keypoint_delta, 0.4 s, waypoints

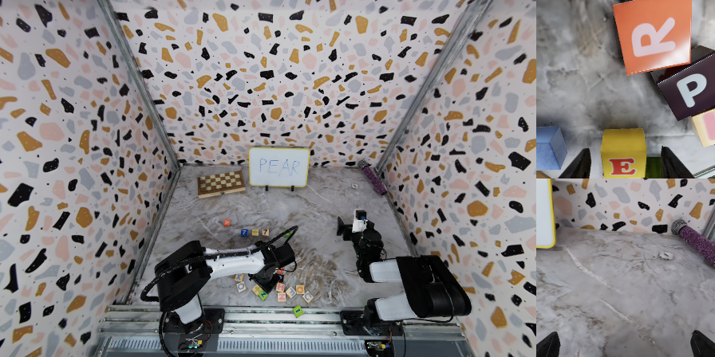R 365 784 459, 3 25 97, 100 -8 -1, 94. L -2 859 229, -1 100 -1, 75 0 -66, 50. Camera 883, 1 75 66, 100 -2 0

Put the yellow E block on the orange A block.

R500500500500499500500500500 L500500500477501521524501480
